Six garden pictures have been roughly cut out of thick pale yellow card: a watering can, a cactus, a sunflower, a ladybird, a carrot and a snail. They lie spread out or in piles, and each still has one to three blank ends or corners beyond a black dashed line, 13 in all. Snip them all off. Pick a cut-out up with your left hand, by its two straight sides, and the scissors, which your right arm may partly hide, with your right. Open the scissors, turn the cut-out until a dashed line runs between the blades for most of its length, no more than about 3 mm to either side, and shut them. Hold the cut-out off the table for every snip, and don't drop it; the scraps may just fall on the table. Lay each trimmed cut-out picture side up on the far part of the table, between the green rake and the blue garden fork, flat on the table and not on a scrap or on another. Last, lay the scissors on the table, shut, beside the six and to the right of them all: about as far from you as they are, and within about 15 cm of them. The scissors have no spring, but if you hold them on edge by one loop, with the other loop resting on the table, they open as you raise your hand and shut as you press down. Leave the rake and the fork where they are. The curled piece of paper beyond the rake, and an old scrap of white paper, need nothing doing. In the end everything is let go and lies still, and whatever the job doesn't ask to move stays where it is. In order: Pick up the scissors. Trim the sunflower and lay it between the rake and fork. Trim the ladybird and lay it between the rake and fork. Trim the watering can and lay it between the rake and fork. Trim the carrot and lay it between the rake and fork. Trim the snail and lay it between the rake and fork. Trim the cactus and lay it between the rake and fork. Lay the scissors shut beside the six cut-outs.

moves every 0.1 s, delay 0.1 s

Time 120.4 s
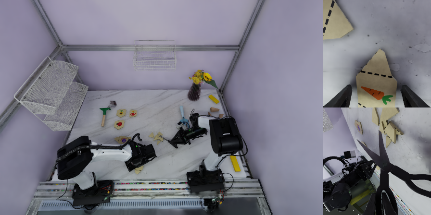C551 R514704350414546477550585484008 L465727324489598518587500550072

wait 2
L500500500500501501495
L499500500500501501495
L499500500500501501490
L499499500500501501490
L499500500500501501490
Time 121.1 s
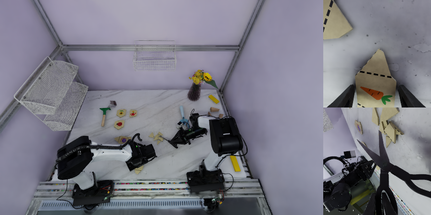C551 R514704350414546477550585484008 L465727324490598518587500550062

L499499500500500501490
L499499499500500501490
L499499499500500501490
L499499499500500501495
L499499500500500501495
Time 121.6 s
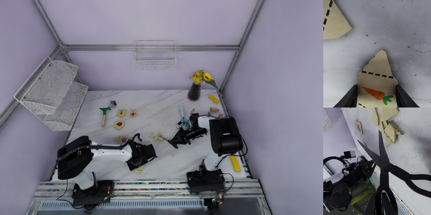C551 R514704350414546477550585484008 L465727324489598518587500550054

L499493500500500501495
L499488500500500501505
L501479501
L503472502
L505467504502502497500
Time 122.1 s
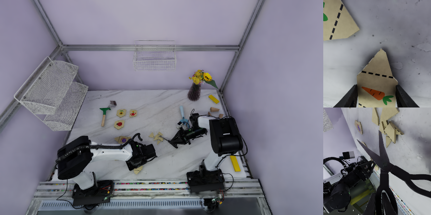C551 R514704350414546477550585484008 L464725323486598516587504549054

L505464505503503497500
L506473512504510498500
L508482519506517499500
L510490525507522499500
L513492530509524498500
